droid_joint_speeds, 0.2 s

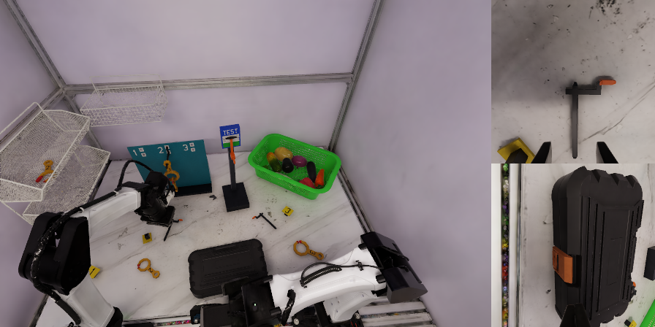R joints 94 77 54 -53 32 -10, 62 -36 126, 50 24 -83, 84 12 53, 0. L joints -17 100 68 -47 -1 -3, 339 205 55, 17 -4 -98, -24 -97 -1, 32. Camera -126 -65 822, 69 -5 -72, -8 -100 -1

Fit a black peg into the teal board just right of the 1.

[0.00, 0.00, 0.00, 0.00, 0.00, 0.00, 1.00, -0.01, -0.01, -0.01, 0.00, 0.00, -0.01, 0.64]
